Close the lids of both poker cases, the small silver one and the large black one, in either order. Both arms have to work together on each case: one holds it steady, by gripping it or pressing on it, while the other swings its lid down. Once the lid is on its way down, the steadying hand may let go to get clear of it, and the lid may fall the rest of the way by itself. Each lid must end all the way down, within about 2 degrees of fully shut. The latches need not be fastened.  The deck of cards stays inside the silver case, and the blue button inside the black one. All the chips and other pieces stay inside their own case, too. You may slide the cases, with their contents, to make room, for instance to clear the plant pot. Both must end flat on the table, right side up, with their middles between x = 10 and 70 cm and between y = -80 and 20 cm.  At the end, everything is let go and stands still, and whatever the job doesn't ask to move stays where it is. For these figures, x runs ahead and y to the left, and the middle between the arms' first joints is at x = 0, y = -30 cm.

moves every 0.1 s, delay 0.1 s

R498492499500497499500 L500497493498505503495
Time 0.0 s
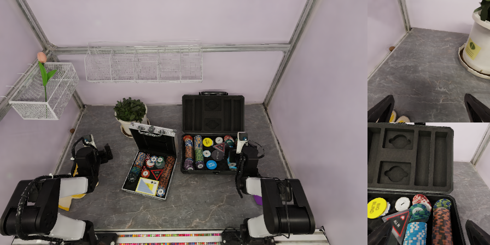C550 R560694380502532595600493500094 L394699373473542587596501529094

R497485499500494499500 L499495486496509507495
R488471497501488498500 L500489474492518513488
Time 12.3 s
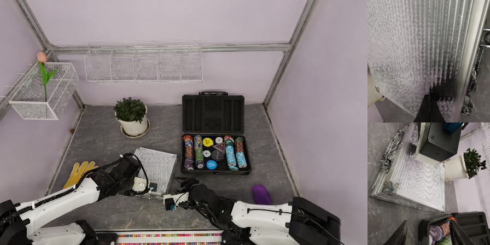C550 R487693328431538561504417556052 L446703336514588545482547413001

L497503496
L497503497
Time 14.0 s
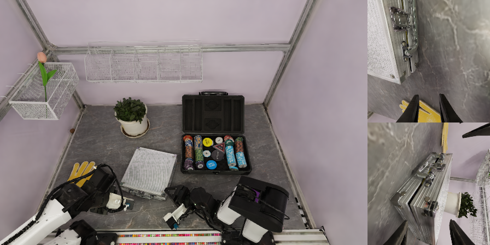C550 R479706322416533542469406513052 L424700316507594534479535409027

R500504500 L496505496
R500504500 L497505497
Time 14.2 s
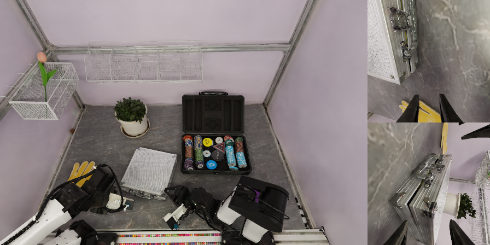C550 R479706322415533541469406512052 L424700316506594534479534408027

R500503499 L498504497
R500502499 L499502499
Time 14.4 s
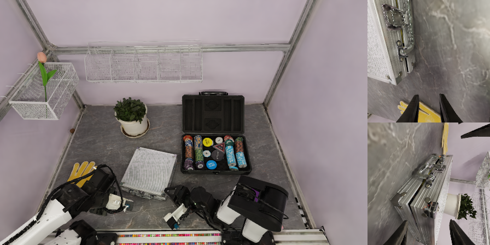C550 R479707322415534541468406512052 L424701315506594533479533408027

hold
hold
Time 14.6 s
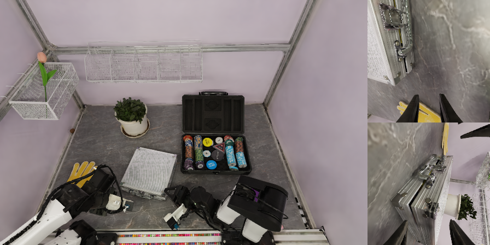C550 R479707322415534541468406512052 L423701315506594532479533408027

hold
R510492503497505504500 L504492501
R519482507495509507500 L508485502499499498500
R539468518489517515500 L524477507499498496500
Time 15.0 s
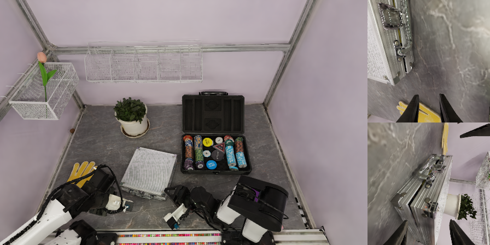C550 R480705323415532542471405514052 L423701315505595532478532408027

R554460526485523520500 L539472513499498494500
R564465534480526523500 L551476516498497493500
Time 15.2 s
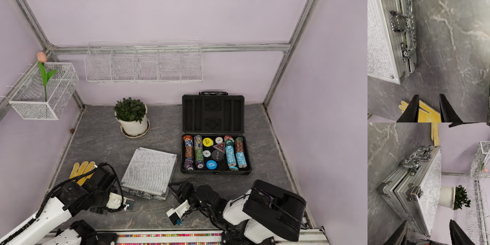C550 R487695329418523552485403518052 L428697316508595531477532408027

R564476534477525523500 L553482517498494492500
R563490536473523522500 L556485519499493490500
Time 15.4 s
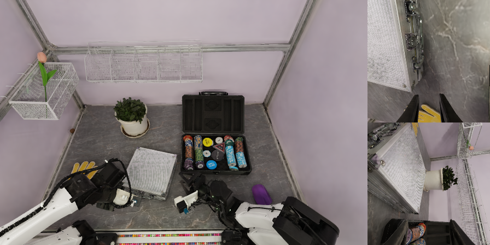C550 R498684337424512564504403523052 L436695318508596526477528407027

R560498536471522523500 L559486521500493489500
R558499539471521525500 L562486523501493488500
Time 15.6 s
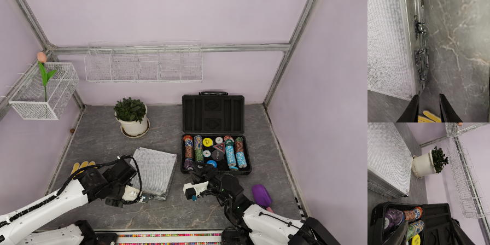C550 R510682345433512574519407532052 L443694320509597524480526406027

R554492542474520528500 L564488523501494488500
R552486547477521530500 L564491523501494488500
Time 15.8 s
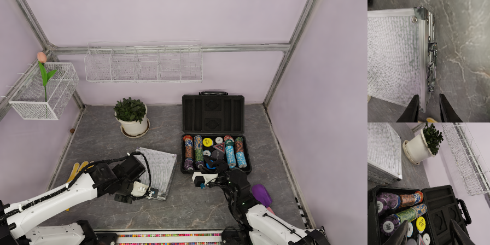C550 R520681353443513581535415538052 L452694323512596524482526405027

R551485549479521531500 L564491523500495487500
R550489552480522531500 L565492523500495487500
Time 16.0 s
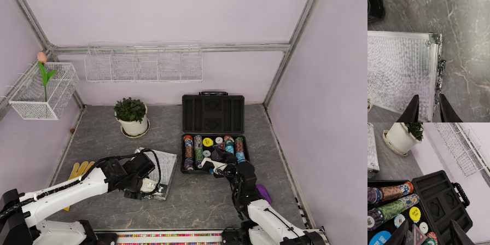C550 R530678362453514587552424540052 L460694326515596523485525404027

R552489553481523532500 L566493523500495487500
R552488555482524532500 L566495522500496488500
